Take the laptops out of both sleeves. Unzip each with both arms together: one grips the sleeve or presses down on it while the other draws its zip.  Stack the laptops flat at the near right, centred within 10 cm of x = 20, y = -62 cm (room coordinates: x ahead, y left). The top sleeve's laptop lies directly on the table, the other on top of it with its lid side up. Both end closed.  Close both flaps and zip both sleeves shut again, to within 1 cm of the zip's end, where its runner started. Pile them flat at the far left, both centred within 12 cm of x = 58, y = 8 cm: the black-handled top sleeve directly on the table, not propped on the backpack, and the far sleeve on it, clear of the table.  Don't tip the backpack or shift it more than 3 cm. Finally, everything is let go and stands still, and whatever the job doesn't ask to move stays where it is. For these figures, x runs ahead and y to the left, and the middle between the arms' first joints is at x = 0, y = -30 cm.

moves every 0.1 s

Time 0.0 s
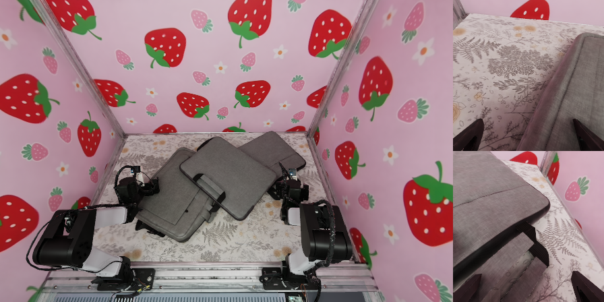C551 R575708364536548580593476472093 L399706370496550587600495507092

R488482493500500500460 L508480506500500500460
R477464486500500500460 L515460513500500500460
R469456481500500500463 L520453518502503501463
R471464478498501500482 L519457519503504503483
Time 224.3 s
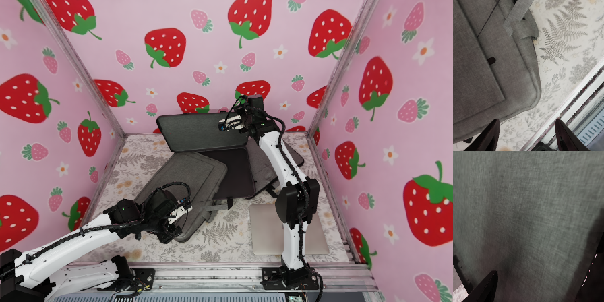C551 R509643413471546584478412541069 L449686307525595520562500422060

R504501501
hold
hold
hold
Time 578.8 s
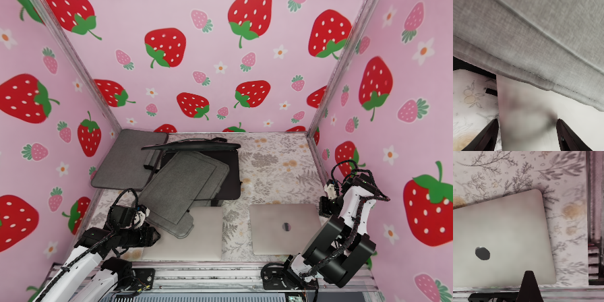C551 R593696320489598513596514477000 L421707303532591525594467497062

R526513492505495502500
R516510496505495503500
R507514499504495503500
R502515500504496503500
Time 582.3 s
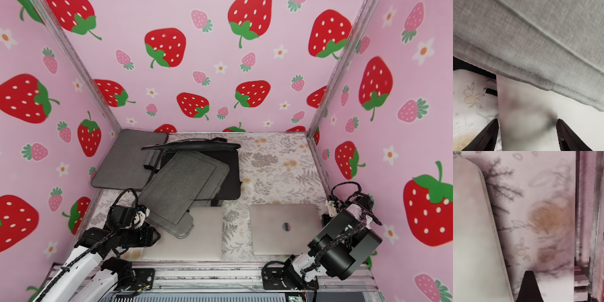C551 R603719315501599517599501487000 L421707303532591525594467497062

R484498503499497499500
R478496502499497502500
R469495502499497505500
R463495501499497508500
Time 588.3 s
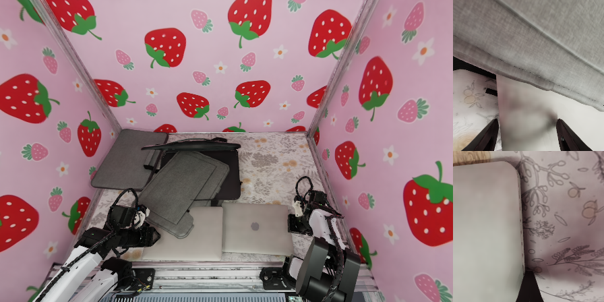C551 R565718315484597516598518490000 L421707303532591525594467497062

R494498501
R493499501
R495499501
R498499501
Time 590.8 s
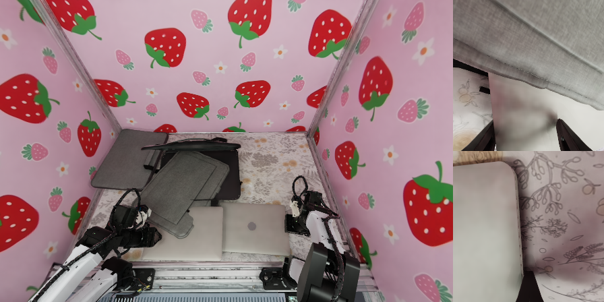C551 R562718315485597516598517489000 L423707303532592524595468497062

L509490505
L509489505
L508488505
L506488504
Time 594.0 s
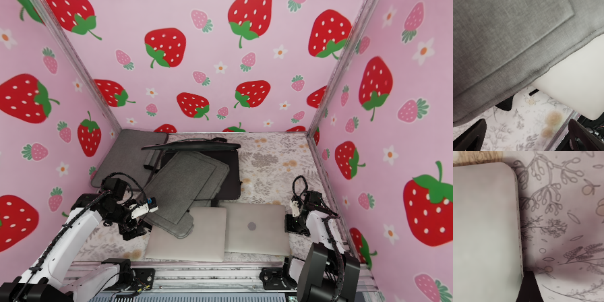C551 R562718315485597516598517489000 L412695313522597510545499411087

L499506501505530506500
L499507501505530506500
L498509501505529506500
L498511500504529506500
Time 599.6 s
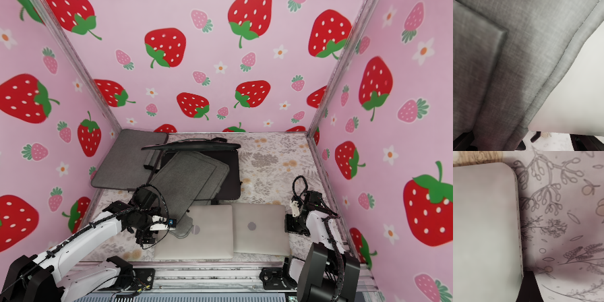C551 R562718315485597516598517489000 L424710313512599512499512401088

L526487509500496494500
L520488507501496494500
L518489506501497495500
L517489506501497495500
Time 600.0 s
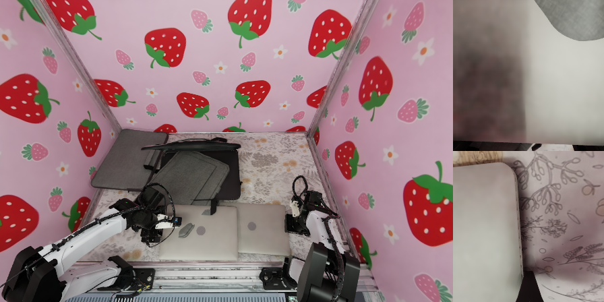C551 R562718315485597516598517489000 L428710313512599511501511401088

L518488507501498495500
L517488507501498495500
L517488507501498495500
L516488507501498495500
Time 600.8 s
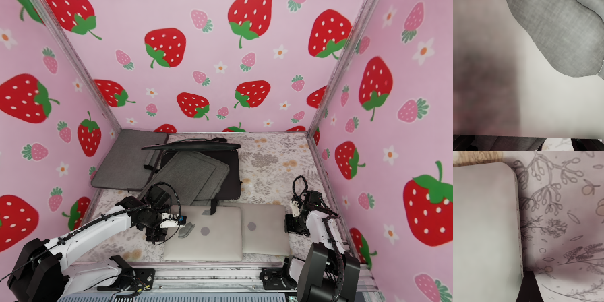C551 R562718315485597516598517489000 L432709314512599509503509400088

L509489506502499495500
L509489506502499495500
L508491504501500495500
L506494502501500496500
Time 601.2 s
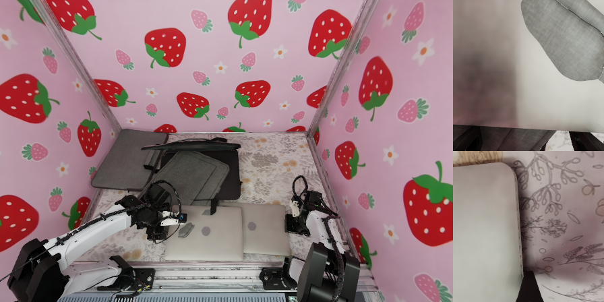C551 R562718315485597516598517489000 L434707315514598511504511401088

L504496499
L502497499
L501498500
hold
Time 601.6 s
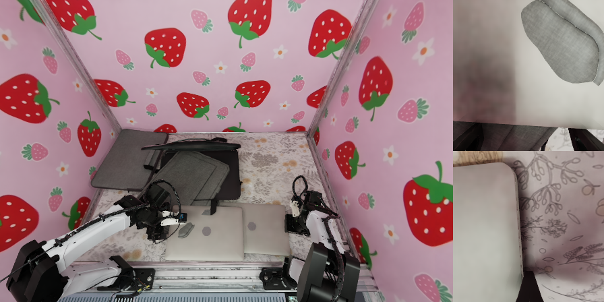C551 R562718315485597516598517489000 L434707315516598511504511401088

hold
hold
hold
L509501500500499501500
L518501501500498501500
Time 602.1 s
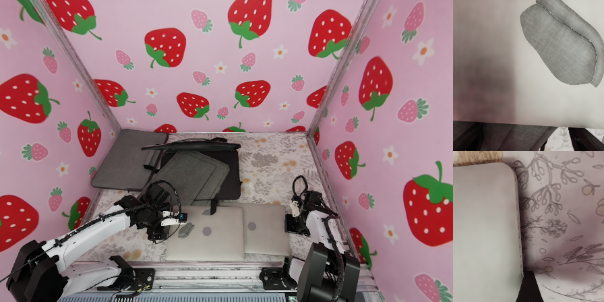C551 R562718315485597516598517489000 L436706315517598511504511401088

L528502502499496501500
L532504505499494501500
L535505507499494501500
L536504508500494501500
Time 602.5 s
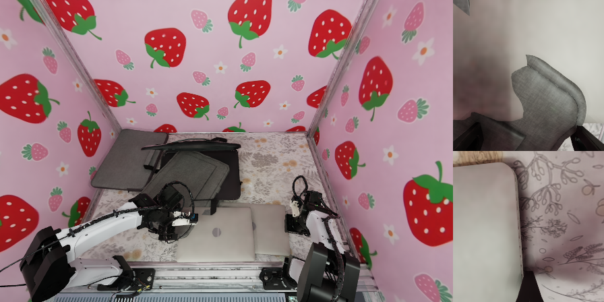C551 R562718315485597516598517489000 L447707314517598508504508400088

L537504509501495501500
L536505509501495501500
L525505508501495501500
L521505508501496502500
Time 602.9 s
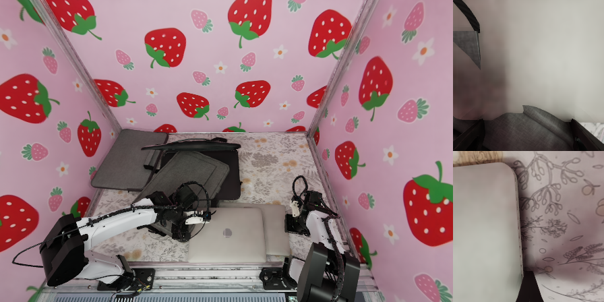C551 R562718315485597516598517489000 L458707315518598508506507400088

L517505506501497503500
L517507505500499503500
L510509503500499504500
L506509502500499505500
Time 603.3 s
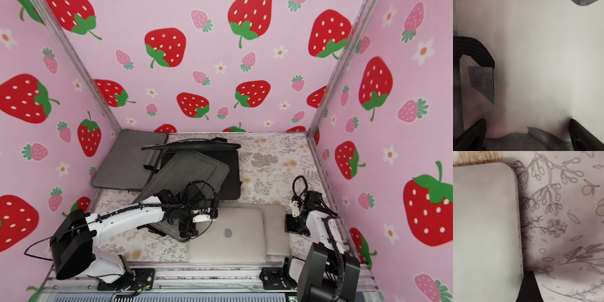C551 R562718315485597516598517489000 L465706317520598509506508400088

L504510500500499505500
L504510501500499505500
L503510501500499506500
L503510501500499506500
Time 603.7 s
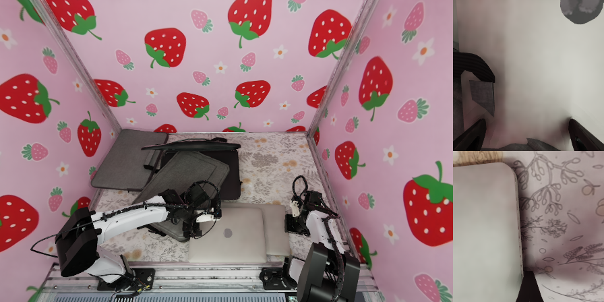C551 R562718315485597516598517489000 L468706317520598508506507400088

L503510501500500506500
L499509501500499506500
L496509501500499506500
L494509501500499506500
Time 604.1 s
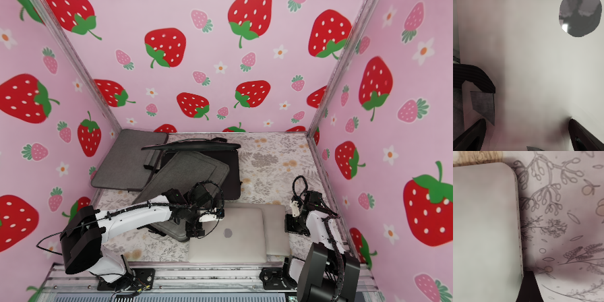C551 R562718315485597516598517489000 L470706317520598508506507400088

L493509501500500506500
L493509501500500506500
L493509500500500506500
L492509500500500506500
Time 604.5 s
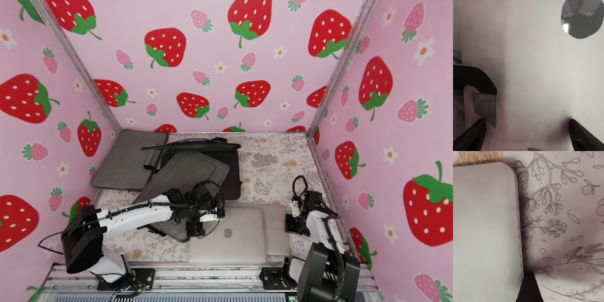C551 R562718315485597516598517489000 L471706318520598509506507400088

L492508499500500505500
L492508499500500505500
L493508498499500504500
L493508498499500504500
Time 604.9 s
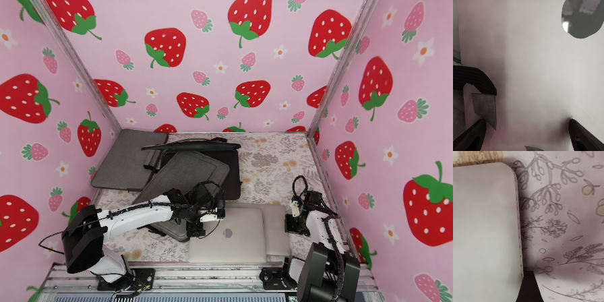C551 R562718315485597516598517489000 L471707318519598509506508400088

L493507499499500504500
L494507499499500503500
L494507499499500503500
L494507499500500503500
L494507498499500503500
L494507499499500503500
L494507499499500503500
L494507499499500503500
L494507498499500503500
L494507498499500503500
L492499498499500503500
L490491498499500503500
L479490489502498503500
L473489481503497502500
L469489477504497501500
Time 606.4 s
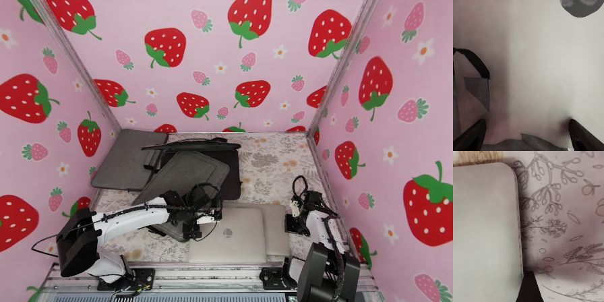C551 R562718315485597516598517489000 L465706315515598510507509401088

L473489480504497500500
L481490487504497498500
L487491493503497496500
L490491495503497495500
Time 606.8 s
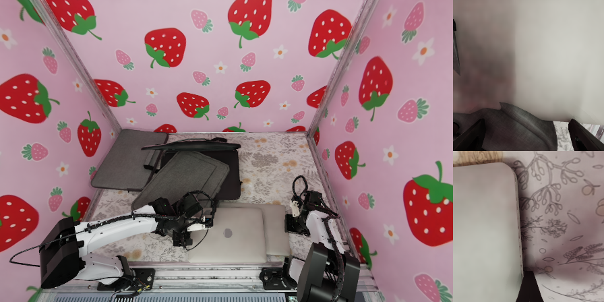C551 R562718315485597516598517489000 L457707310511599512508511401088

L493490497502498495500
L494490498502498495500
L495490498502498495500
L494491498502498495500
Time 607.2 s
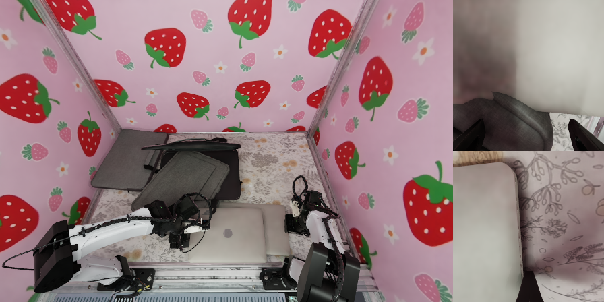C551 R562718315485597516598517489000 L454707308510599512508511401088

L494491498502498494500
L496491500502498494500
L499491501502498494500
L502490502502498495500
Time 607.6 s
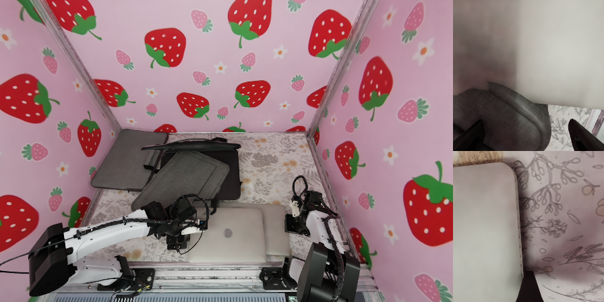C551 R562718315485597516598517489000 L452707307510599512509511401088

L502490502502499495500
L503490502502499495500
L503490502502499494500
L503492502502499495500
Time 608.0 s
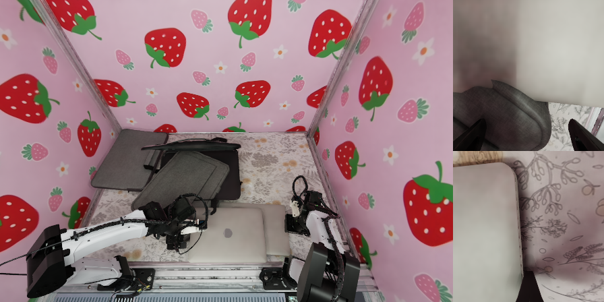C551 R562718315485597516598517489000 L453706307512598513509512401088

L502495502501499496500
L502499501
hold
L502500500
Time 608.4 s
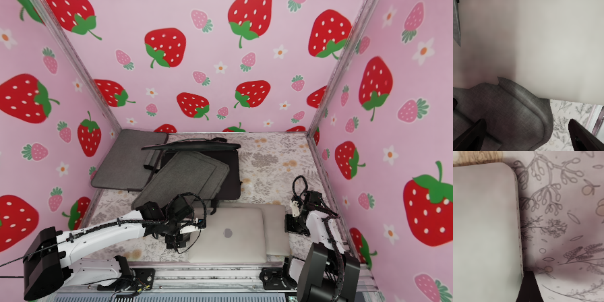C551 R562718315485597516598517489000 L452705308514598515511513401088

L502500500
hold
hold
hold
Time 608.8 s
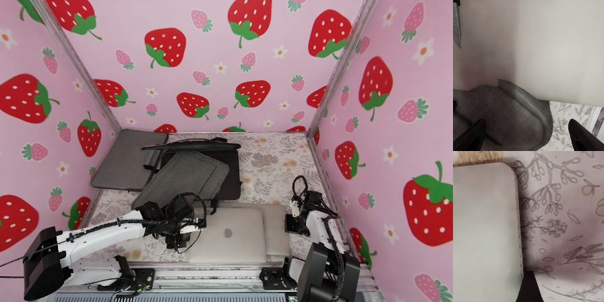C551 R562718315485597516598517489000 L453705308515598514511513401088

hold
hold
R510488501500499499500 L500501490498500501460
R519477503501497499500 L500502481495500501460
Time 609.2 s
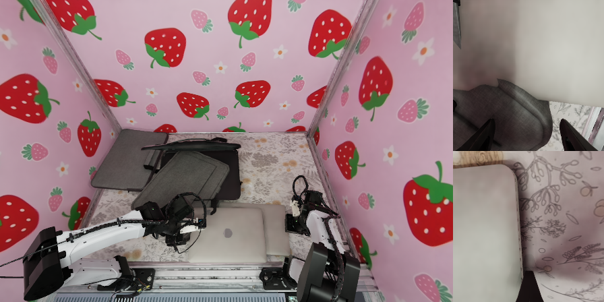C551 R563717316485597517598517489000 L453705308515598514511512401059

R526469505502496499500 L500502474493500501460
R522466507502493499500 L501504472492500501460
R515466507500491499500 L501506472493499501461
R510466508499490500500 L501507475493498501481
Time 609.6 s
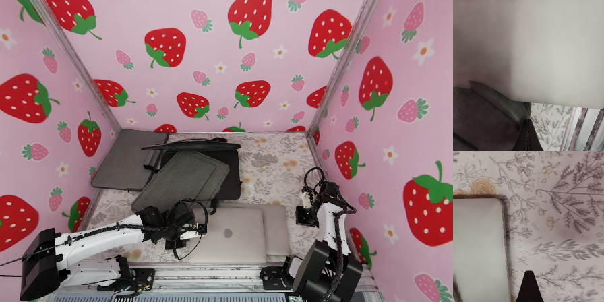C551 R572705321488597521599514493000 L454706301516598508512507401000

R506465512501490500500 L501509480494497501500
R502466514502489500500 L501509487494497501500
R499467515503488500500 L501510490495497500500
R496470521504487500500 L504510493496499500500
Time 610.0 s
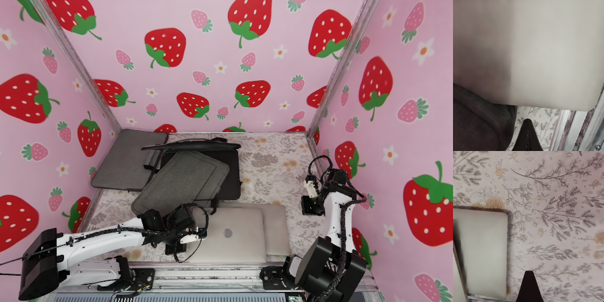C551 R575693327488596525599512502000 L454708297516599504515502401000

R493472525505486500500 L505511495
R492475527505486500500 L506511497
R494483519504489500500 L505510497
R494487517503491500500 L503507497
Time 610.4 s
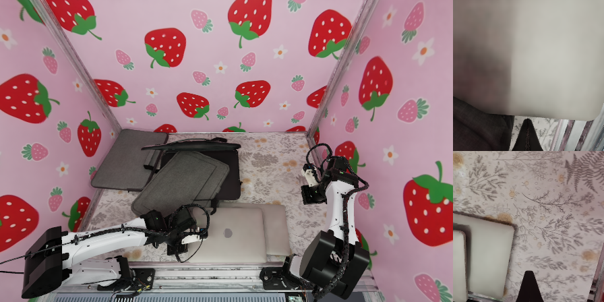C551 R574686335486595528599510513000 L455710297517599503516501401000

R493490515503492500500 L502505496
R492490517503492500500 L501504496
R494490516503493500500 L501504496
R495492513503494500500 L500504496
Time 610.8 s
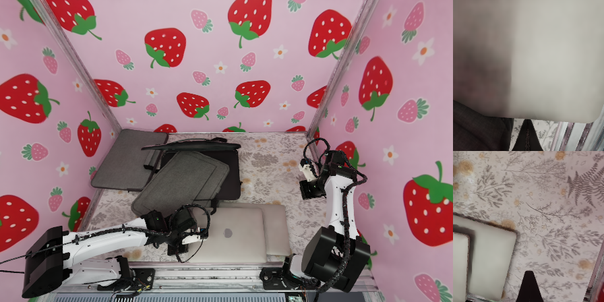C551 R573683340485594530598510520000 L455710297517599503515500401000

R496494511502495500500 L500504496
R495494509502496500500 L500502498
R496494510502496500500
R496494510502496500500
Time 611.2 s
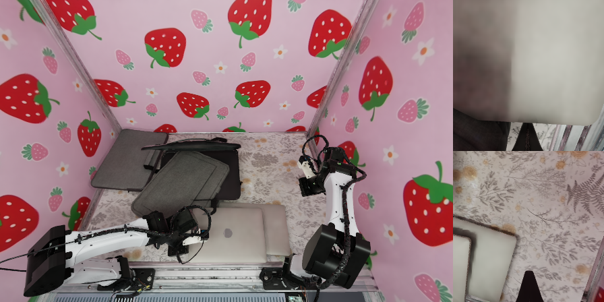C551 R572681342484594531597509522000 L455711296515599502515500401000

R496495510502496500500
R496496507501496500500
R497498504501497500500
R498498503
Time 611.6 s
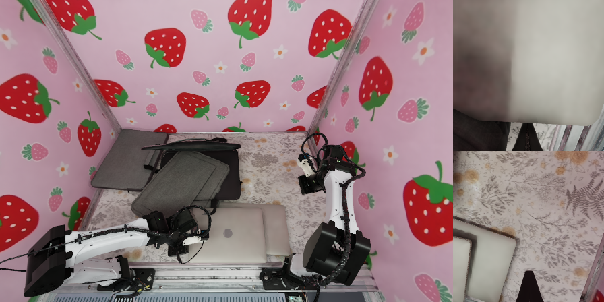C551 R572680344484594531597508524000 L455711296515599502515500401000

R497499502
R497499502
R498499502
R498499502
R499499502
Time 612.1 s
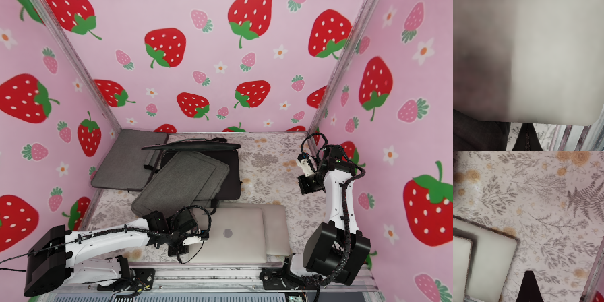C551 R571680344484594531596508525000 L455711296515599502515500401000

hold
hold
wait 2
L507501502
L513502504
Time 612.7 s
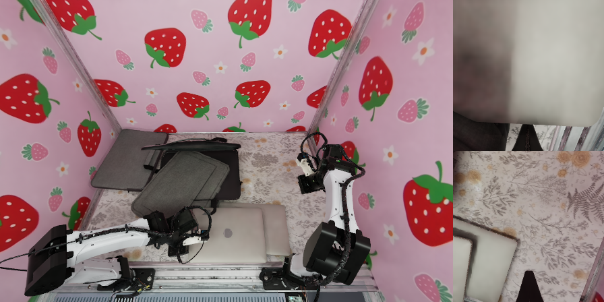C551 R571680344483593532596508526000 L455712296514599501514499401000

L522503507
L529500511
L535500514503499496500
L538499516503499495500
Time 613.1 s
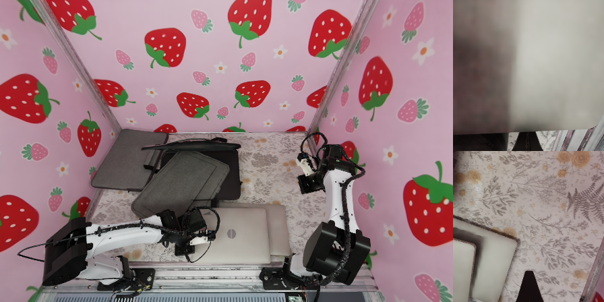C551 R571680344483593532596508526000 L460715297510600499514497401000

L539500517504499494500
L538501517504499494500
L535500515504499494500
L533499514504499494500
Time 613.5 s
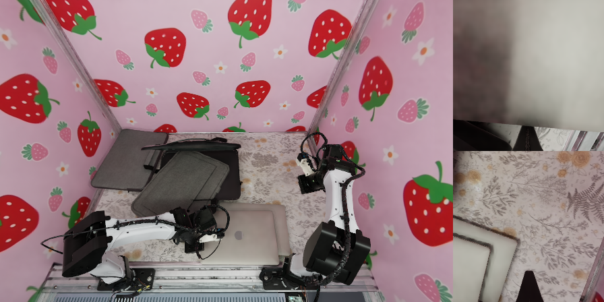C551 R571680344483593532596508526000 L468717299509600499514497401000

L528497512504499494500
L527496513504499494500
L526495513504499494500
L527496513503499494500
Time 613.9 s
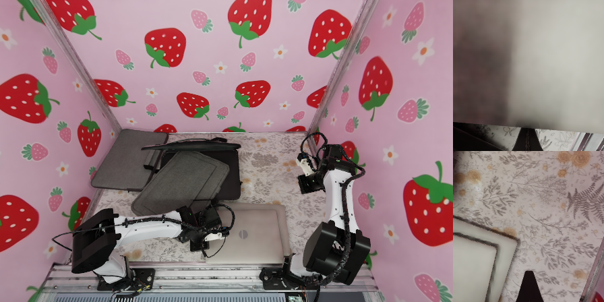C551 R571680344483593532596508526000 L472718301510599499515498401000

L523495511503500494500
L521495510503500495500
L521495509503500495500
L522495509503500495500
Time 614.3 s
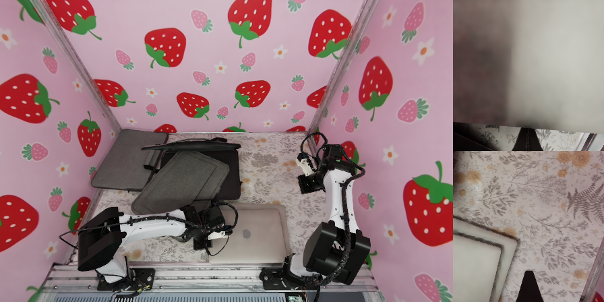C551 R571680344483593532596508526000 L475718302511599500515498401000

L522496509503500495500
L520496509503500495500
L517496508503499495500
L515496507503499495500
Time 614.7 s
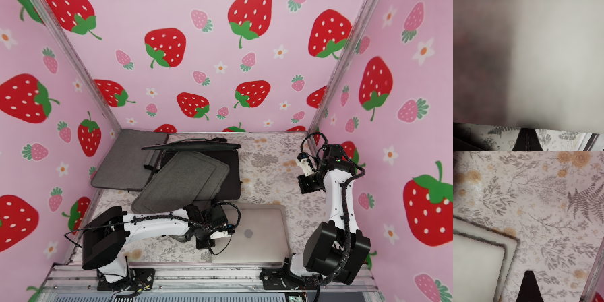C551 R571680344483593532596508526000 L477718302511599500515498401000

L514495507503500495500
L514495507503500495500
L514495507503500495500
L514495507503500495500
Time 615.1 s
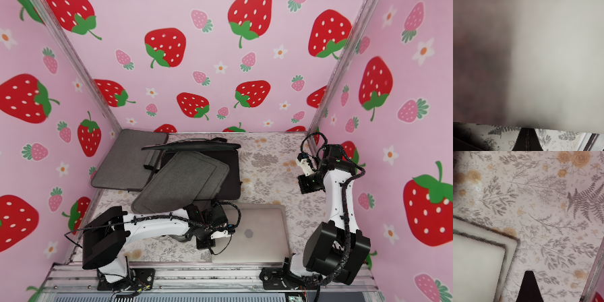C551 R571680344483593532596508526000 L478717303511599500515498401000

L513496506503500496500
L510497505502500497500
L506498504
L502499502
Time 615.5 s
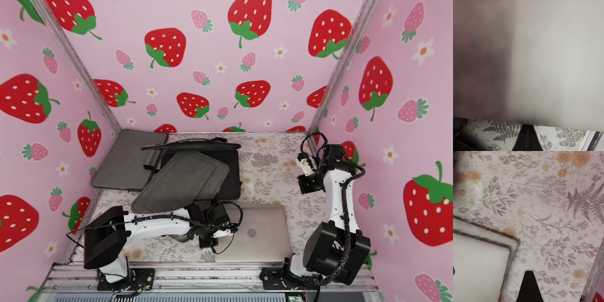C551 R571680344483593532596508526000 L481716304515599502515500401000

hold
hold
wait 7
L495501502500499500540
L491501504500498500540
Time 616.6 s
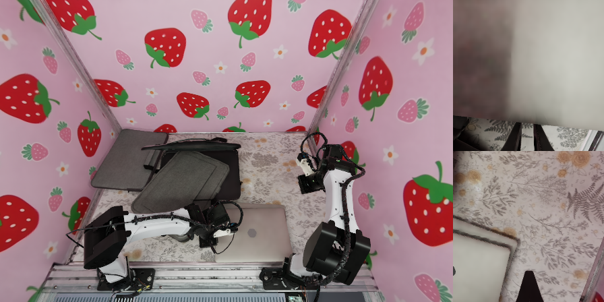C551 R571680344483593532596508526000 L481716304515599503515501401026

L491502502500498500540
L490503502499498500540
L489504503499498500540
L489504504499498500522
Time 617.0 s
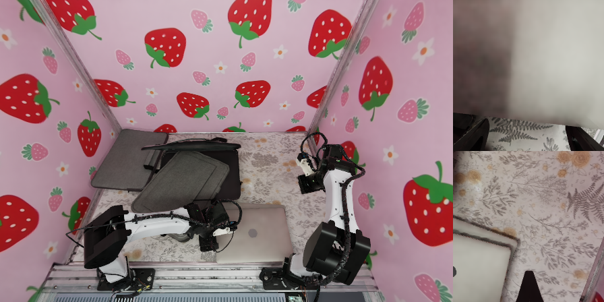C551 R571680344483593532596508526000 L481717306515599504517501401084

L489504503498498501506
L490505503
L491506503498498501500
L491506501
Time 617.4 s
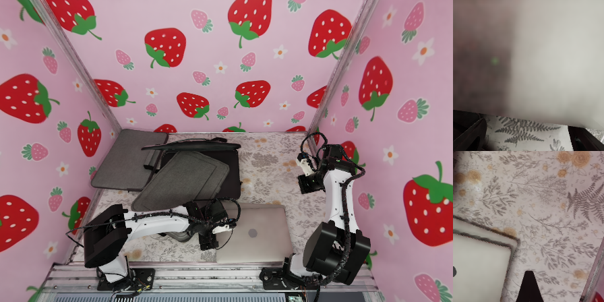C551 R571680344483593532596508526000 L480717308516599505519502402087

L492506499
L492506497498500502500
L492506497
L492506497
L492506497
L492506497498500502500
